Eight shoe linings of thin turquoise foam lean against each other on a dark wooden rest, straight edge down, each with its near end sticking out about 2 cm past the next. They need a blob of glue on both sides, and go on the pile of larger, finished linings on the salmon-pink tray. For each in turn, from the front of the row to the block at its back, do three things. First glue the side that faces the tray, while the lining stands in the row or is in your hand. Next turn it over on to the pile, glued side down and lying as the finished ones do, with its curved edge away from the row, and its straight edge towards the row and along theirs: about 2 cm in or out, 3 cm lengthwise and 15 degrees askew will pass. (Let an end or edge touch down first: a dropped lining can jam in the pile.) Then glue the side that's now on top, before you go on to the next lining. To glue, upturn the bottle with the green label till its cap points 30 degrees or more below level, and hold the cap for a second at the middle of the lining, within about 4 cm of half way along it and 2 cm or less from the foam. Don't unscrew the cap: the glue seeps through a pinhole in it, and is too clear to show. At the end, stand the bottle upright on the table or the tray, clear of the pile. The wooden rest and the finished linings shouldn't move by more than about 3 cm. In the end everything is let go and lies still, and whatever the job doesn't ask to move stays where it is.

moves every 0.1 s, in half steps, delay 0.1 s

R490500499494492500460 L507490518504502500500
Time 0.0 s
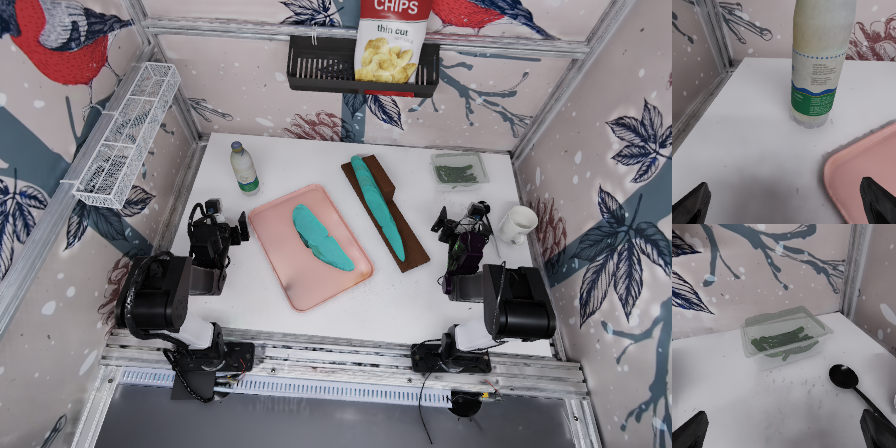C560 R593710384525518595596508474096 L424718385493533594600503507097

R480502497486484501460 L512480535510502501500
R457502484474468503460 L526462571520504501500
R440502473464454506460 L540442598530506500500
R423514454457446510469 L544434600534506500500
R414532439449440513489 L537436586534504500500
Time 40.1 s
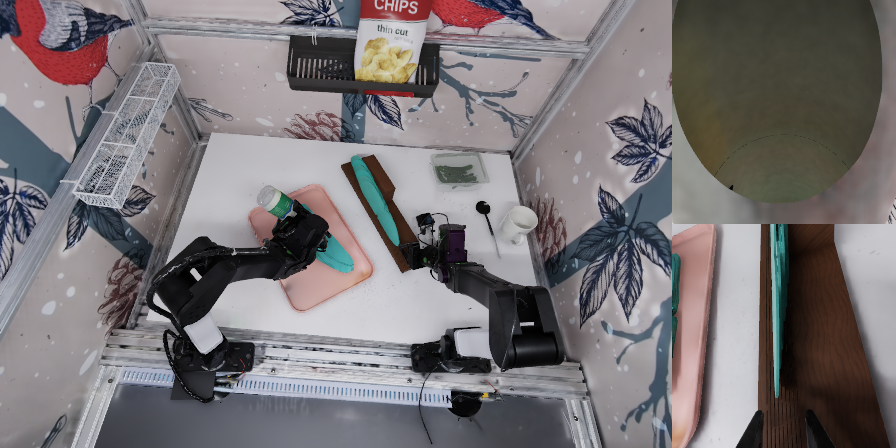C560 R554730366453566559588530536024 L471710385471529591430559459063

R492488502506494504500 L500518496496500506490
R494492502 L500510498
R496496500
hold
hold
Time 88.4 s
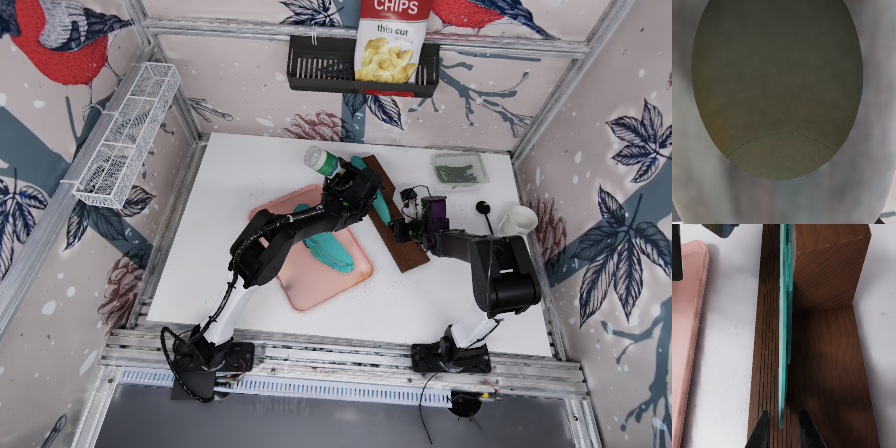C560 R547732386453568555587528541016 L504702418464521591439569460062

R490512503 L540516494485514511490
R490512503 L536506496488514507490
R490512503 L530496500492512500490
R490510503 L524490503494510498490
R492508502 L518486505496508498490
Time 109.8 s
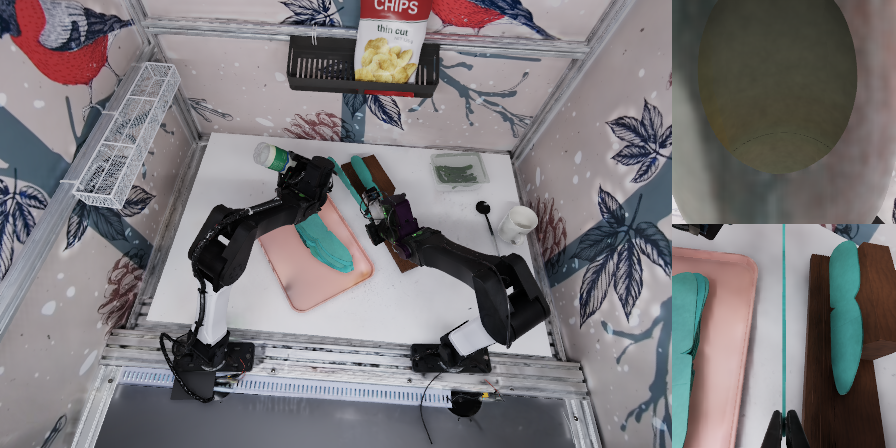C560 R528718380470568567584486552002 L465698417449522583450571450062

R506524426529516414500 L363502422514474491490
R506518428533516414500 L369506417514476493490
R502522430535514414500 L389508424512478493490
R494522432537512414500 L408512431512482495490
R491518446534510428500 L435510450510486495490
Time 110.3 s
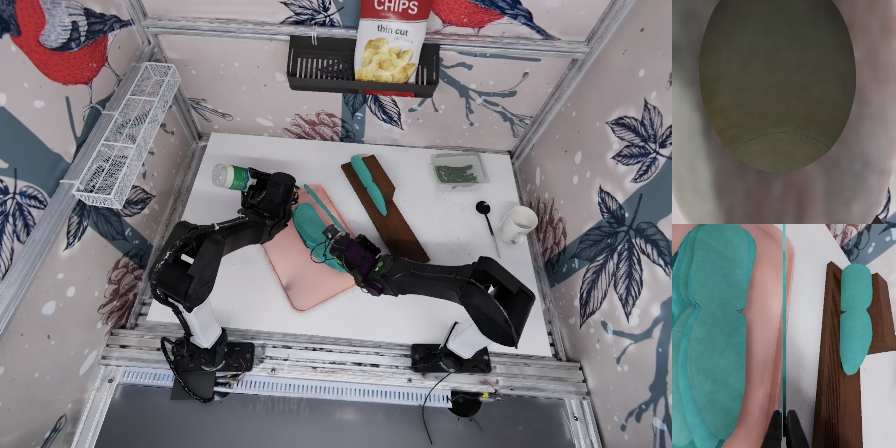C560 R515720362493562578564443551002 L439699402439521576460575447062

R492514458533510442500 L454510459508488498490
R509524479526512460500 L470506474504492498490
R518534491518512473500 L481506481504494500490
R532536500513512479500 L485506485502494500490
R534530502511512483500 L485510485500494502490
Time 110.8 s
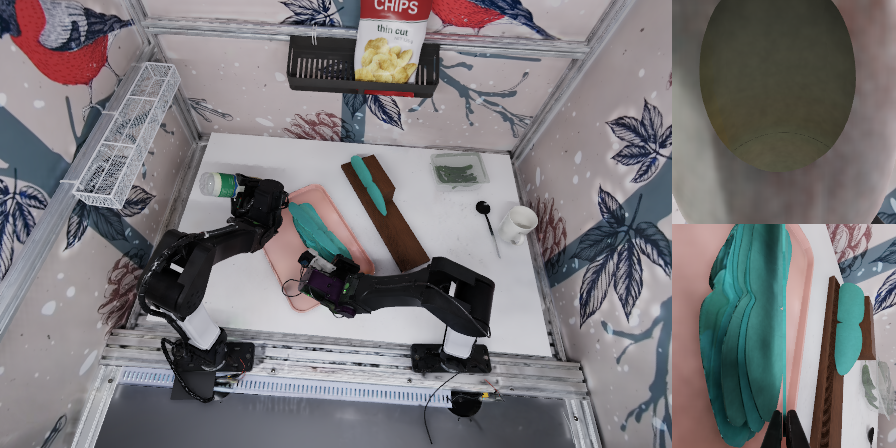C560 R508725355503554584547425547002 L434699398437520575464578449062

R532522502511510485500 L485512485498494502490
R534520502511510485500 L485512485498494502490
R536520500509510483500 L485510487498494504490
R538520500509510483500 L489504491
R538520500509510481500 L492498494
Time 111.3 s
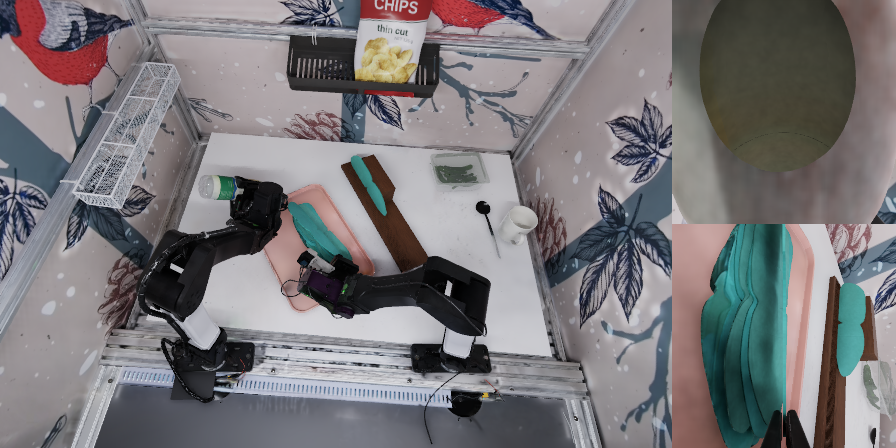C560 R507726355503553585548425546002 L433701397436520574464577448062

R538520500509510481500 L496496498
R534516498507510484500
R526506499507508488500
R516500499506504492500
R510500499
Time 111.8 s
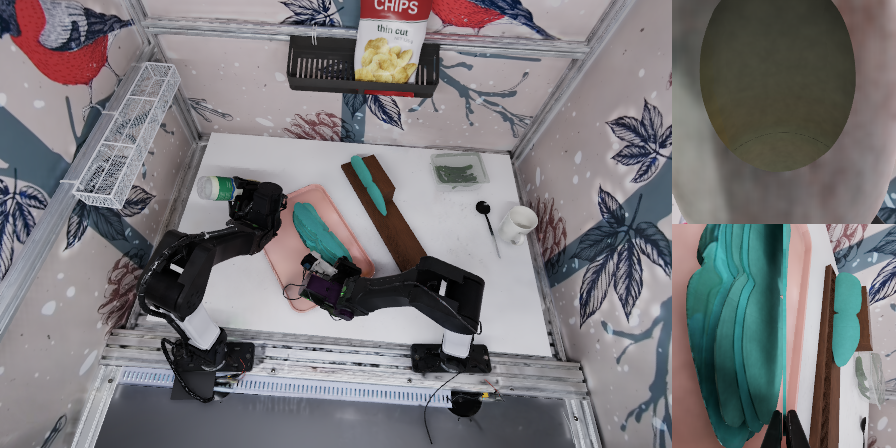C560 R511728355510550586544421541002 L432700396434519573465578448062

R504500500
hold
hold
hold
hold
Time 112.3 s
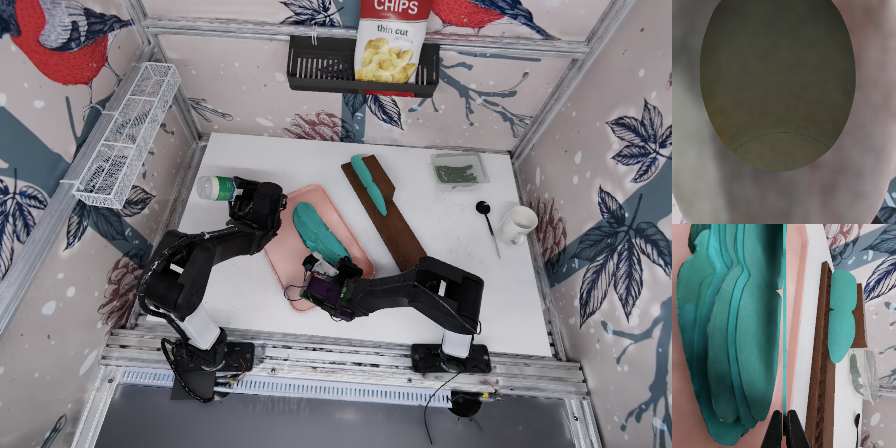C560 R512728355512549586543419540002 L432700396434519573464578448062

R498498500498500502523
R498494500498500502523
R496496498491500511512
R494498496483498521500
R494498492472498538500
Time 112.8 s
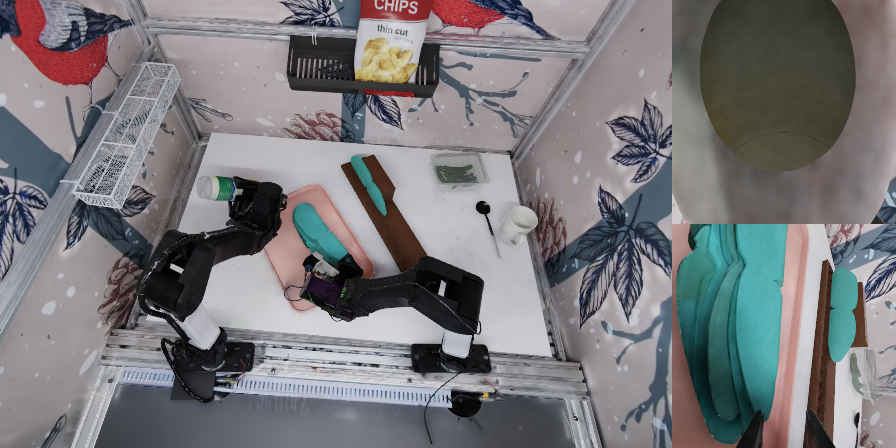C560 R512729354512550586543420541024 L432700396434519573464577448062

R493492488463498552500
R493488484456500565500 L524500499500508498490
R491488478448498571500 L548500495500514498490
R504486494448498575500 L590500489500524500490
R515480511450498577500 L625502483500534500490
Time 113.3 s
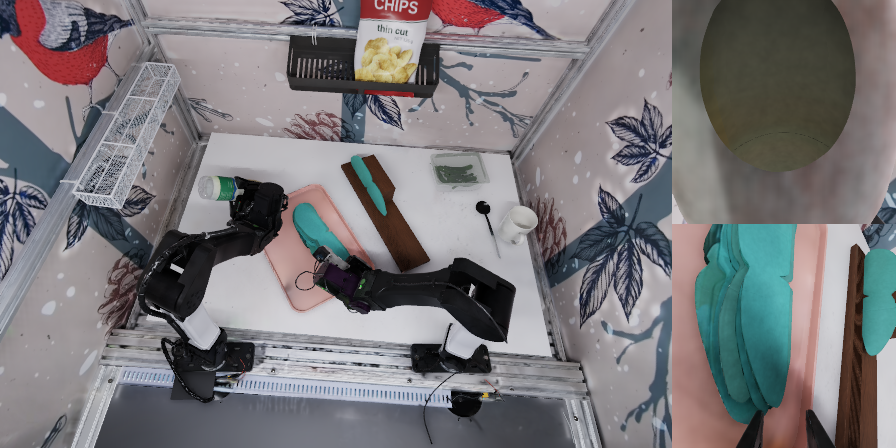C560 R514727352495568573564446555024 L435700396436519575463577449062

R533474552462502574500 L643502474498540500490
R539466582474502570500 L640502466498540500490
R544470604482502565500 L630512459492540506490
R542474612488498565500 L624520453487540511490
R543478614494496562500 L586534461481534519490
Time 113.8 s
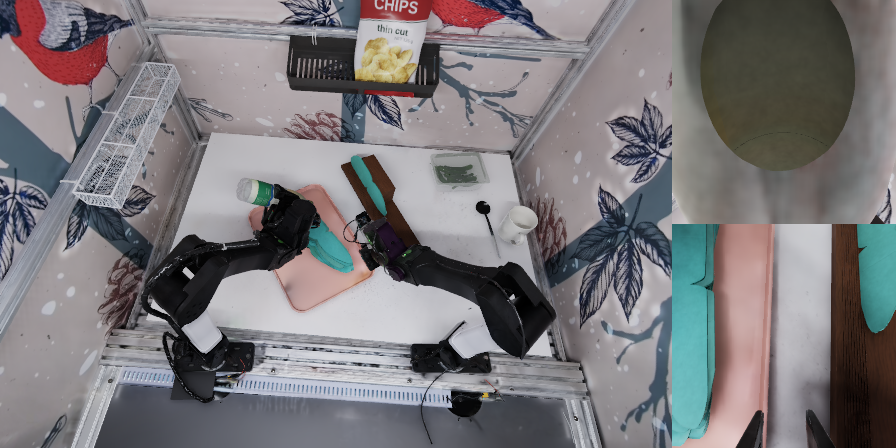C560 R531726368478577560587487548024 L462701390458519589450577460062

R541484618496496562500 L552544471476528527490
R526480609501494556500 L523548483474520530490
R516474601507494550500 L507548488474514528490
R500474574510490537500 L507544490477512523490
R493480554512490529500 L508540492481512519490
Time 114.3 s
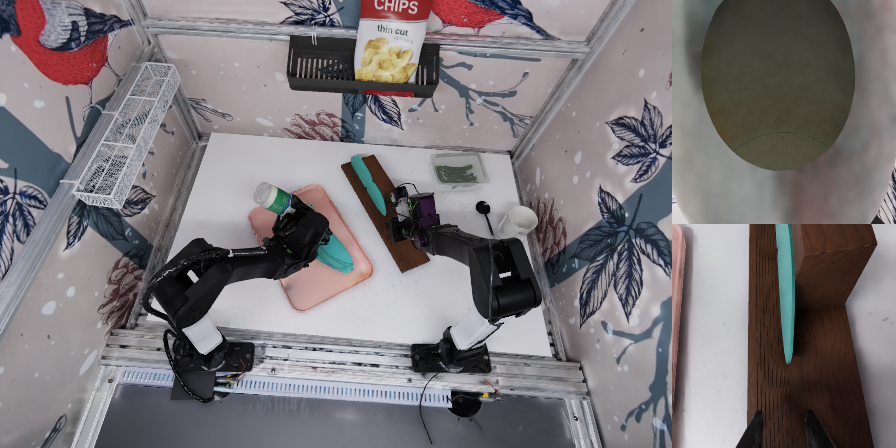C560 R546731387465575556592516536024 L471705386468524592436566461062

R486474535513488521500 L508536494483510515490
R482468527513488517500 L508534494485508513490
R483462525513490513500 L508530494489508511490
R485462523513492511500 L508526496490506509490
R487466521513492509500 L508526496490506507490
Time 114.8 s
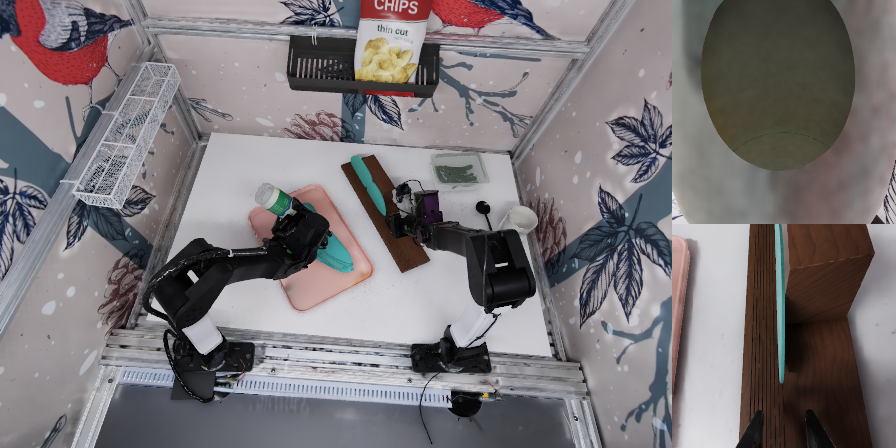C560 R546733390459572555590522538024 L471707385469526591432561459062

R489468519513492509500 L508522498492506506490
R491472517510494507500 L508522496492506506490
R493478512508496506500 L506522498492504504490
R494486506504496504500 L504520498494502504490
R498494502 L502516498494502504490
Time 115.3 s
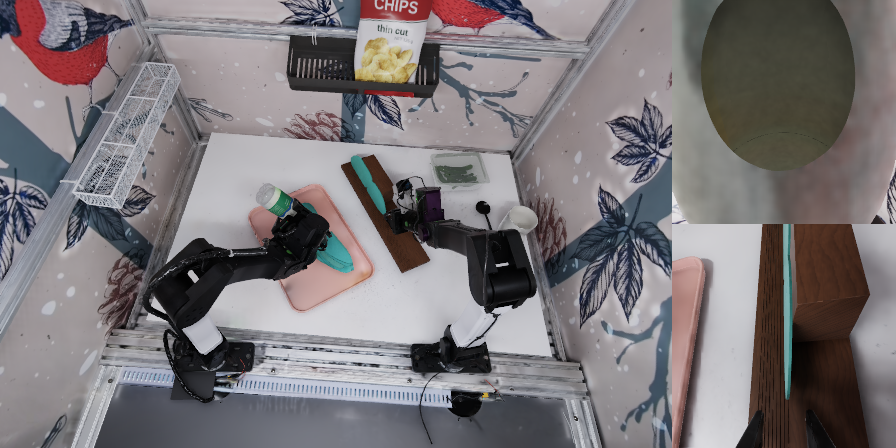C560 R544729392455568558588524541024 L471708385470528591430559459062

L500510498
hold
hold
hold
R500500500500502498492
R500500500500502498492
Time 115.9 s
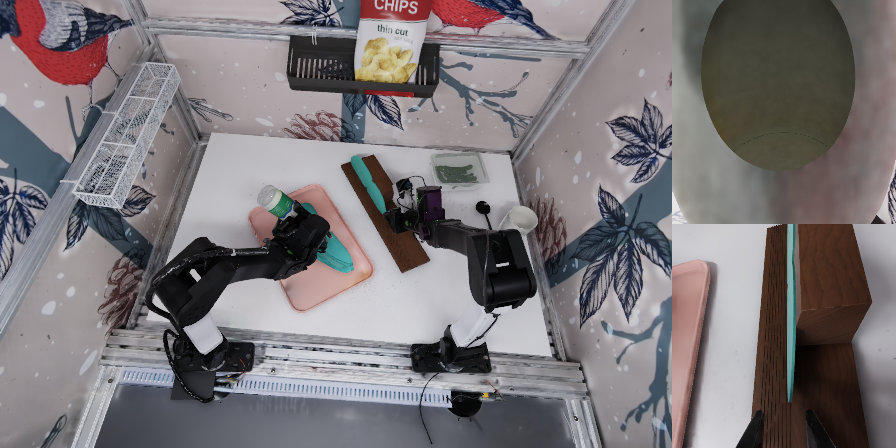C560 R544729393454567558587524542023 L471710385471529591429557459062

R500500500500502498495
hold
hold
hold
hold
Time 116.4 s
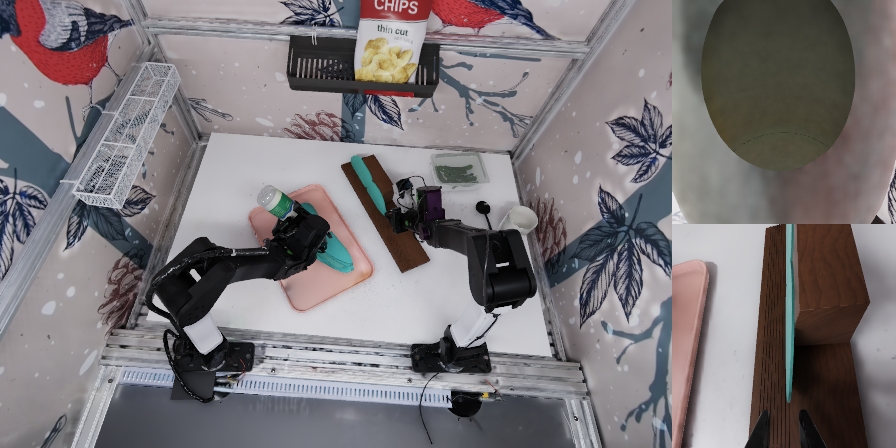C560 R545729393454568558588524542016 L471710384471529591429557459062

hold
hold
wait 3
L500486504508496492490
L500474506513492483490
R498502500 L516450527522486473490
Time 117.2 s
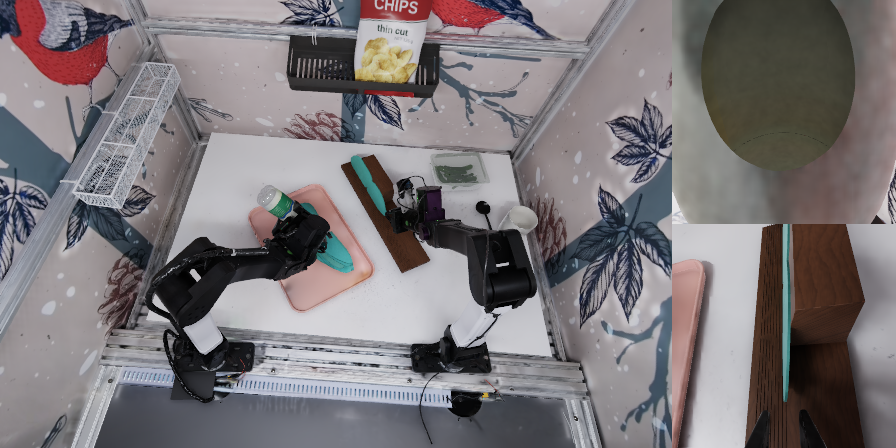C560 R545729393455568558588523541016 L471710384471529591429557459062

R496506504 L529426548532480462490
R492512508498498500500 L557414587532480466490
R489518515496498500500 L577416612527484474490
R487526517494498498500 L583438625515488487490
R485536511490496499500 L579460628506490498490
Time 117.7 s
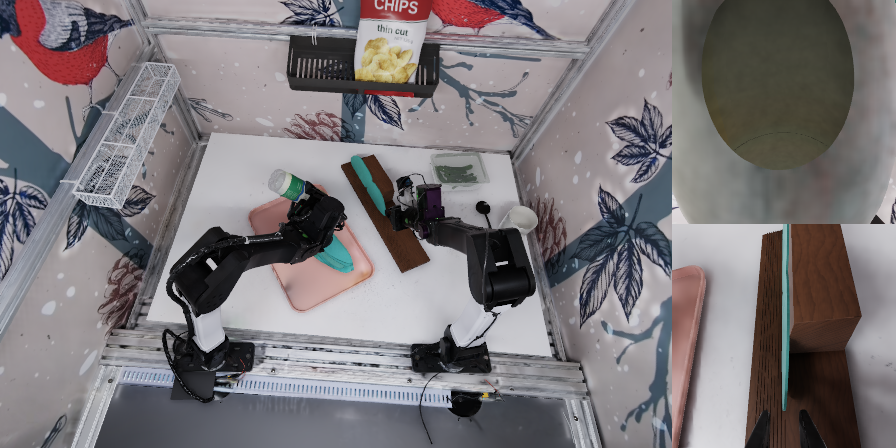C560 R545728395455567559588523541016 L483700397469522592440571463062

R484538505490496499500 L569482628498490508490
R486534503490496499500 L567496628493494514490
R486530501492496498500 L560512611491498517490
R488528499492496498500 L554520595489502517490
R490526497494496498500 L545526556487506515490
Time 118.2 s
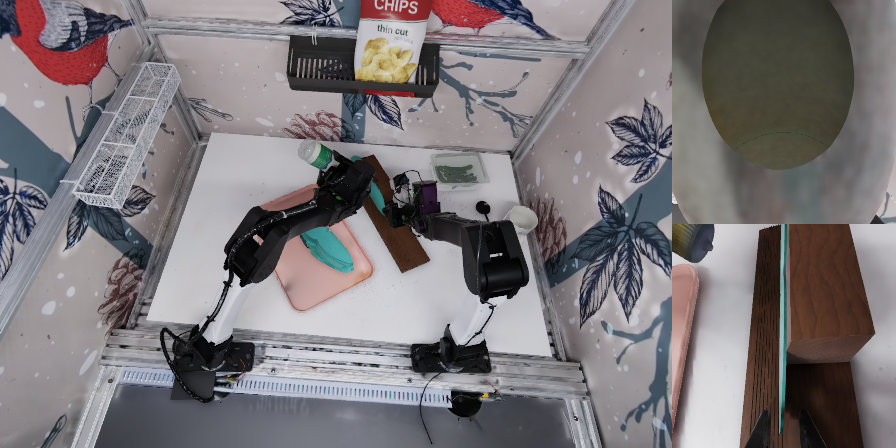C560 R543730398455569557588523541016 L500700423465521591439569461062

R492526494494498498500 L544526530487510511490
R492526492494498500500 L537518510488512507490
R492524492494498500500 L532508504492512500490
R492524494494498500500 L532496502496510498490
R492524494494498500500 L530488502500510496490
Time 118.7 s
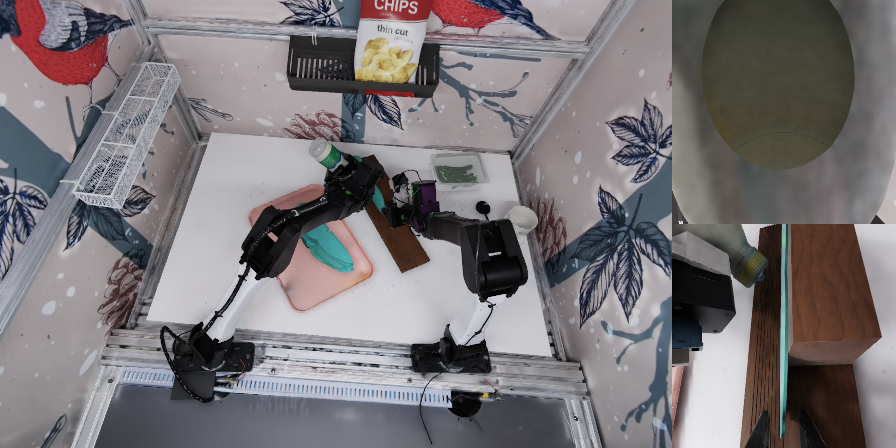C560 R543731398455569556588524541016 L505708427466526590432560457062

R494520494 L526484505502508494490
R496508498 L518482505504506494490
L514480507504504494490
L512480507504502494490
L512480507504502494490
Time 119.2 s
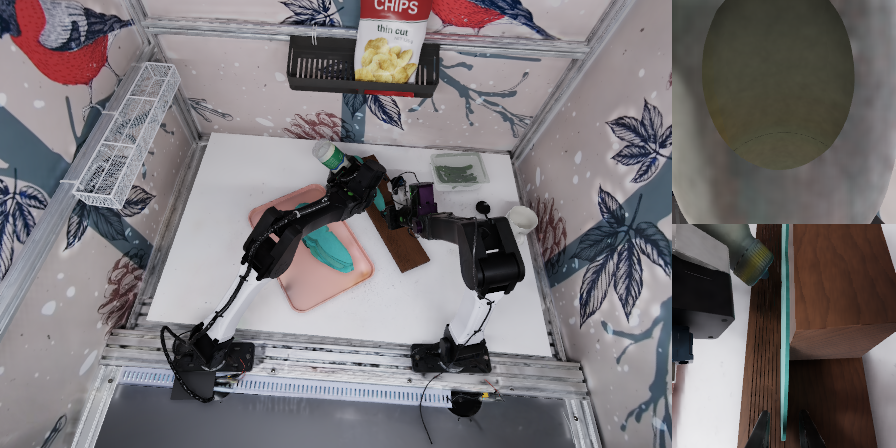C560 R542734397455571554588525541016 L507709427468527591431558458062

L512480507504502492490
L510482505506502492490
L506488504504502494490
L504494502
L504494502
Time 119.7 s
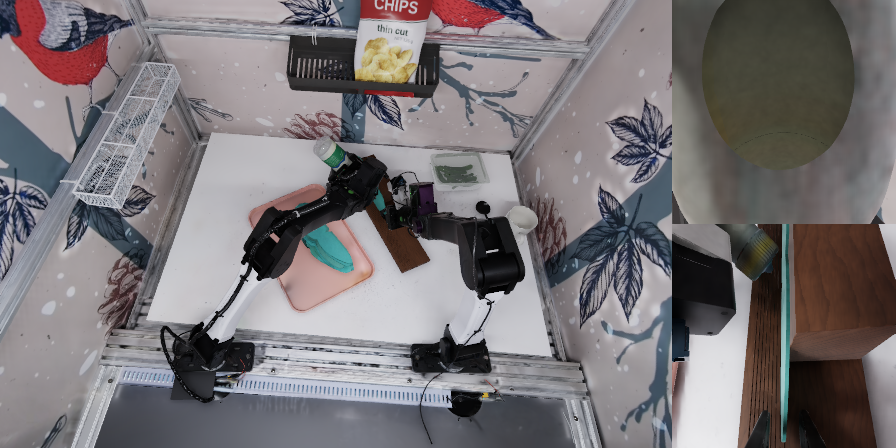C560 R542734397455570555588525541016 L508707428469527591431560459062

L502494502
L502494502
L502494502
L500494502
L500496500
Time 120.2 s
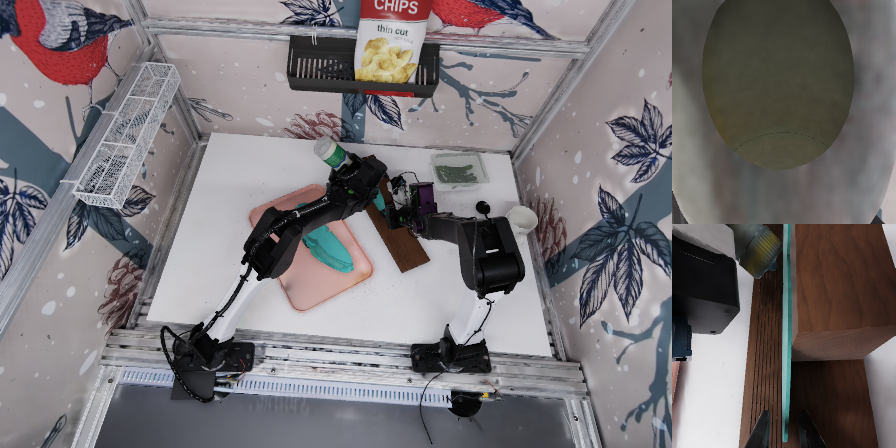C560 R542734397454570554588525541016 L508707428470527591432561460062

hold
hold
hold
hold
R500500500500500498489
